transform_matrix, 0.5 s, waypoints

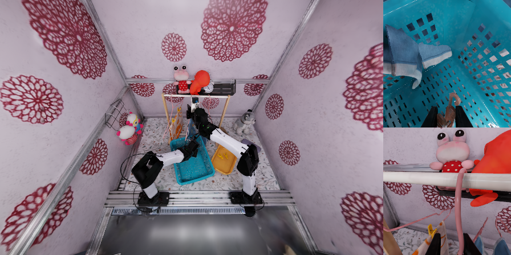R 489 63 389, 95 32 -1, 32 -94 -8, 24. L 330 44 68, 61 -21 -76, -32 -95 1, 22. Camera -112 56 891, 63 0 -77, 0 -100 0
right matrix: 0.031 0.318 0.948 0.489 -0.071 -0.945 0.320 0.063 0.997 -0.077 -0.007 0.389; gripper: 0.024
left matrix: 0.727 -0.320 0.608 0.330 -0.238 -0.947 -0.213 0.044 0.644 0.010 -0.765 0.068; gripper: 0.022

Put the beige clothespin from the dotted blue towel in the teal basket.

right matrix: 0.040 0.311 0.950 0.490 -0.066 -0.947 0.313 0.063 0.997 -0.075 -0.017 0.383; gripper: 0.026
left matrix: 0.738 -0.322 0.593 0.331 -0.255 -0.947 -0.196 0.048 0.624 -0.007 -0.781 0.047; gripper: 0.040
